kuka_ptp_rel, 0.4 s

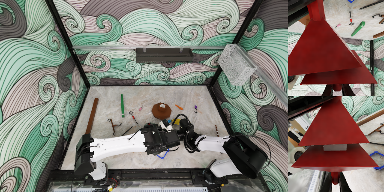R joints 38 84 23 45 -60 17, 161 3 152, -14 98 -14, 86 5 -50, 12. L joints -76 91 83 -73 -57 97, 206 42 247, 84 10 -52, -16 99 -6, 17. Camera -135 75 876, 65 -1 -76, -1 -100 1

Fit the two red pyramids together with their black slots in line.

R: PTP_REL {A1 -0.08, A2 0.20, A3 -0.13, A4 0.63, A5 -0.05, A6 0.18}
R: GRIP(0.0)
L: PTP_REL {A1 0.06, A2 0.04, A3 -0.17, A4 0.39, A5 0.02, A6 0.21}
L: GRIP(0.0)
